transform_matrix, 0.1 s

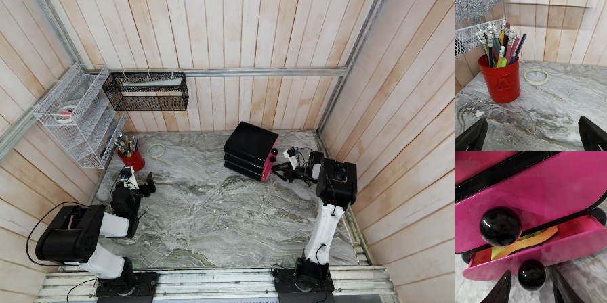R 461 -288 37, 45 82 -35, 75 -56 -35, 48. L 376 325 124, 98 10 -18, 11 -99 5, 94. Camera -123 -49 880, 64 0 -77, -2 -100 -1
right matrix: 0.485 0.750 0.449 0.461 0.102 -0.558 0.823 -0.288 0.869 -0.354 -0.347 0.037; gripper: 0.048
left matrix: 0.171 0.114 0.979 0.376 0.064 -0.992 0.104 0.325 0.983 0.045 -0.177 0.124; gripper: 0.094

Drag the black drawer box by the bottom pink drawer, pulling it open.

right matrix: 0.493 0.738 0.460 0.464 0.092 -0.570 0.816 -0.285 0.865 -0.361 -0.349 0.036; gripper: 0.047
left matrix: 0.170 0.114 0.979 0.376 0.064 -0.992 0.104 0.325 0.983 0.045 -0.176 0.124
